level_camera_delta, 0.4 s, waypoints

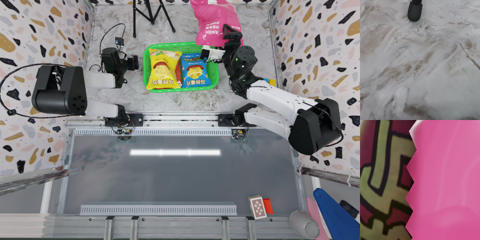R 175 483 443, -23 7 97, 7 -99 9, 86. L -283 639 471, 4 50 87, 99 7 -9, 87. Camera 693, 0 98 18, 100 0 0

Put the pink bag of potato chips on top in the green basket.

R458524451484500494497 L500500500500500500499
